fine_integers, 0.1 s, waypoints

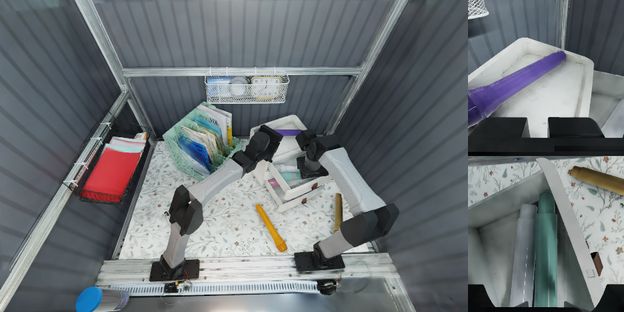R 307 -251 227, 24 -30 -92, -97 -3 -24, 43. L 413 -148 254, 64 -69 -34, -74 -68 -1, 0. Camera -107 54 899, 62 -3 -79, -6 -100 -1
30731,-25134,22745,21412,-21537,6008,4344,41288,-14771,25358,20647,-9215,14516,0

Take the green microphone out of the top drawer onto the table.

31147,-25180,21252,21360,-21509,5904,4370,41054,-14375,22380,21294,-9317,13833,0
